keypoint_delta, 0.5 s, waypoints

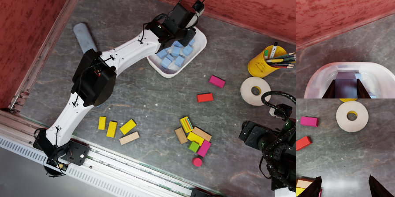R 363 643 45, 19 86 47, 93 -1 -37, 72. L 171 699 444, 53 67 52, 70 0 -71, 29. Camera 786, 1 97 22, 100 -1 0

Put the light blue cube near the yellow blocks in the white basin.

R500500500504500498495500501 L502531501491504505506504489
